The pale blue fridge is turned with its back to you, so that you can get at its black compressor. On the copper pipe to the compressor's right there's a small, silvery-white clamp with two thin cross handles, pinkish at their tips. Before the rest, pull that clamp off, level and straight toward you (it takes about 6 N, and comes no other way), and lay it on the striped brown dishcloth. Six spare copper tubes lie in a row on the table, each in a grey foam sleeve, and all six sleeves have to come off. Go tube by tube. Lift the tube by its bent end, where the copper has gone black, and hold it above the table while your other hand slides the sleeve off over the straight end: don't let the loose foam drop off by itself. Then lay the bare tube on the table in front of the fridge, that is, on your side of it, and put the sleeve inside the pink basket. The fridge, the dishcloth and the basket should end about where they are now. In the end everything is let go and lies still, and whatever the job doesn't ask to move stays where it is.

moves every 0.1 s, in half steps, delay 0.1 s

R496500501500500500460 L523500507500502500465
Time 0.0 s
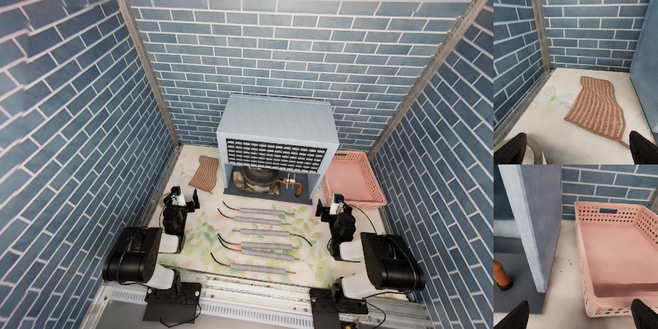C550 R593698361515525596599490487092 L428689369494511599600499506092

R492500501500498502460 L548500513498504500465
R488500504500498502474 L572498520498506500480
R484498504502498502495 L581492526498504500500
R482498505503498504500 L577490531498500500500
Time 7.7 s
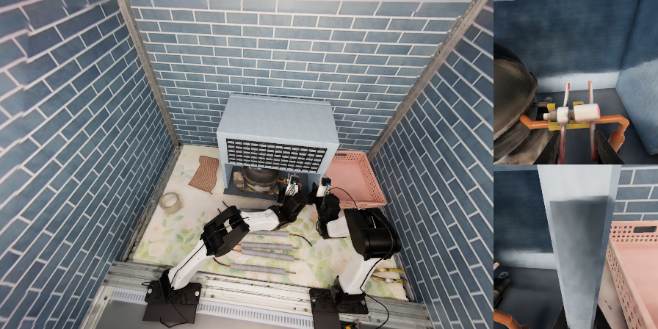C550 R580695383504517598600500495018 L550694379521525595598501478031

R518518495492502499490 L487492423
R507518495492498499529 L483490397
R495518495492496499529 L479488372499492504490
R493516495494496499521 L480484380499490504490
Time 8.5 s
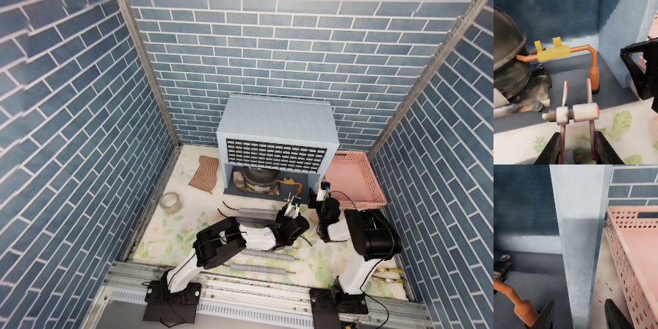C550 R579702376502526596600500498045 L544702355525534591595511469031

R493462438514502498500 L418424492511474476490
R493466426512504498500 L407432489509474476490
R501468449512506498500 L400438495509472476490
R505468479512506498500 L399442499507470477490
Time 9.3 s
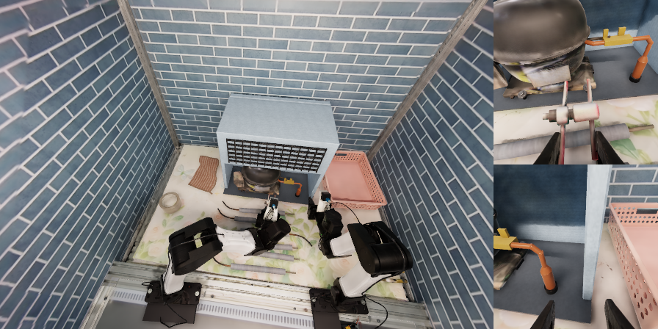C550 R576699366501523597600500499045 L523698352516535592598506481031

R508484497506504499500 L388466507504468487490
R506486497506504499500 L408462510508472487490
R502490500 L408462510508472487490
L406466510508472489490
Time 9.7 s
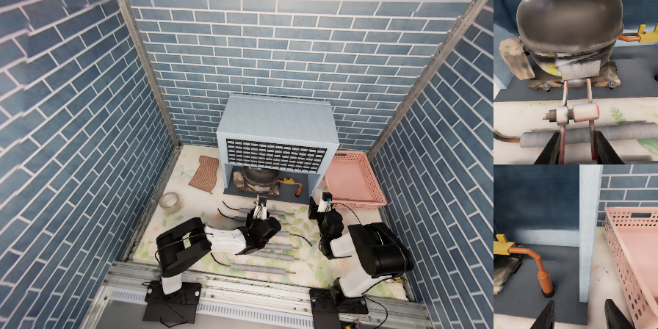C550 R577697365503520598600499497045 L511698352510538592599505487031

L390470510506470489490
R498504498 L412466509508472489490
R498504498 L412468509508472489490
R498504498 L410472507506474489490
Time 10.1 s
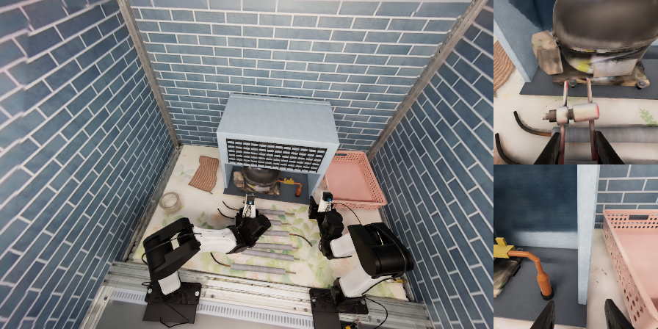C550 R578696365503519598600499497045 L499698354503540592600504496031

L390476508505470491490
L412474509507474491490
L419476510507476491490
L417482510507478491490
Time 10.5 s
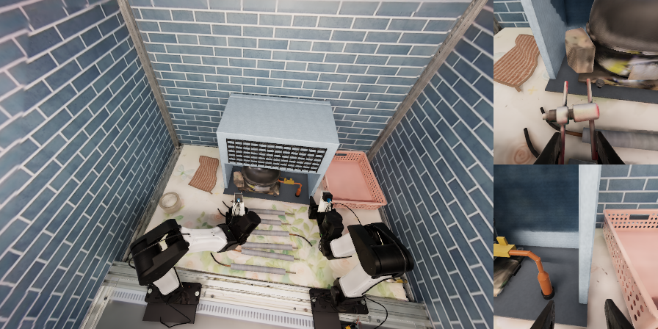C550 R577697365503519598600499497045 L487698355494541591600504504031

L397486515505476491490
L421480512507478491490
L430478520507480491490
L429482527507480493490
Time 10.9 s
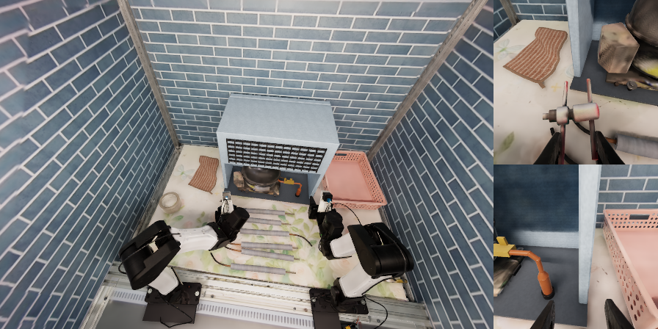C550 R577697365503519598600499497045 L475700357487544589599503513031

L412488533505478495490
L427482525507480495490
L442480535509484495490
L448480546511484492490
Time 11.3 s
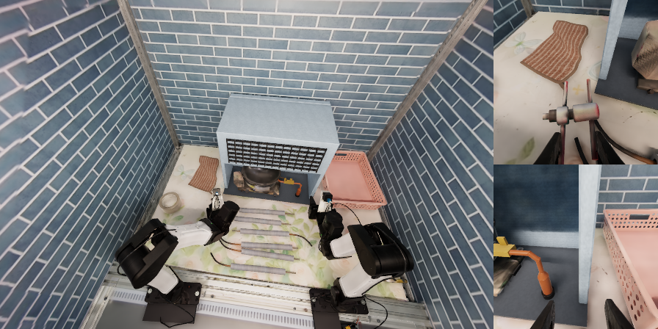C550 R577697365503519598600499497045 L463703362480548586598504520031

L436484560509482495490
L448484548510482497490
L464484558512488496490
L472480571514492496490
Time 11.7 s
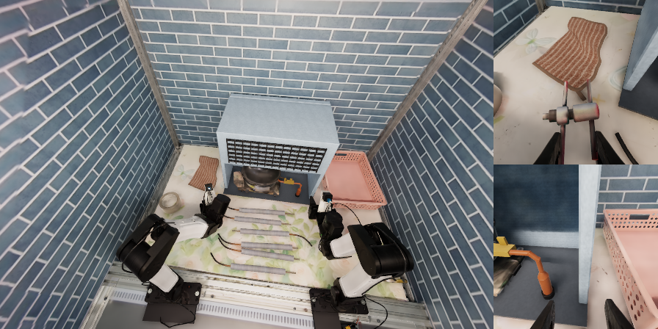C550 R577697365503519598600499497045 L454705368474550583596505527031

L468482588515492494490
L470476569516492496490
L478476570518494495490
L483478577518496495490
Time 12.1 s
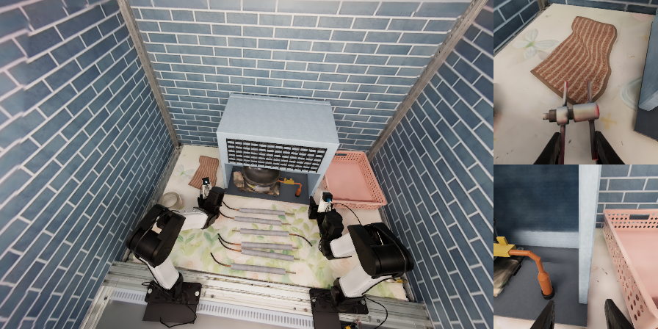C550 R577697365503519598600499497045 L450708378474552581596505528031

L480482596518496495490
L479478574518494497490
L480480572518494497490
L484482571518496497490
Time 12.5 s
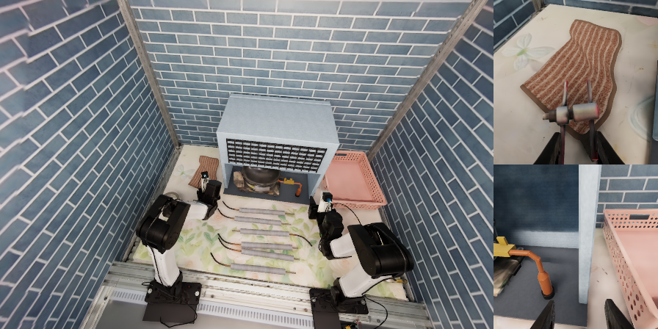C550 R577697365503519598600499497045 L447712388474552582596504528031

L481486580518496497490
L476488570516494498490
L483478549516494498490
L490478540518494497490
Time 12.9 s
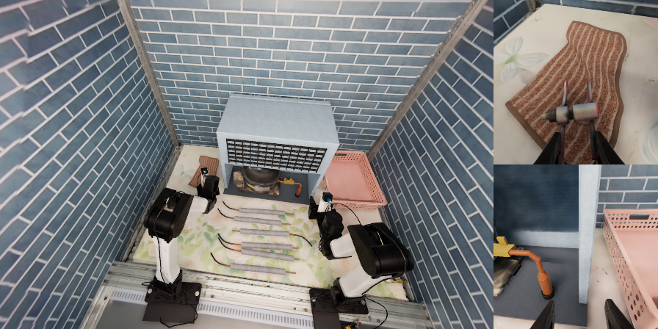C550 R577697365503519598600499497045 L445715396475552582596504528031

L491480534518494497490
L489484534518492497490
L484484531516490500490
L486478530516490500490
